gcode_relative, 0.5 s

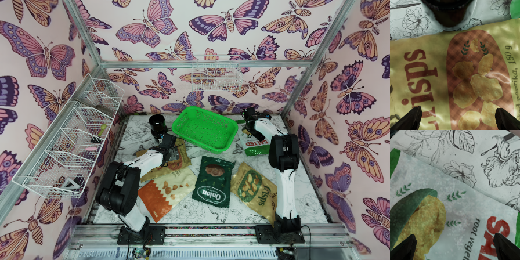R 540 -334 53, 34 -52 -78, -83 -56 2, 89. L 375 230 65, 52 13 -84, 24 -97 0, 79. Camera -118 67 883, 64 0 -77, 0 -100 0

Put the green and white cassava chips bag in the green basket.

T1 G91 G1 X0.8 Y0.6 Z-21.7 A0.0 B-0.1 C0.1 S88.0
T2 G91 G1 X0.0 Y0.0 Z0.0 A0.0 B0.0 C0.0 S78.1
